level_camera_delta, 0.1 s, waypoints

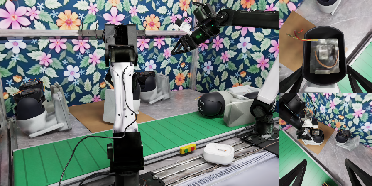R 170 95 1032, -75 58 32, 39 0 92, 95. L -64 251 1004, 18 91 38, 93 -2 -38, 96. Camera 411, 0 27 96, 100 -1 0

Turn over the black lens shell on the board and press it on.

R500500500500500500501 L503490516510498501501
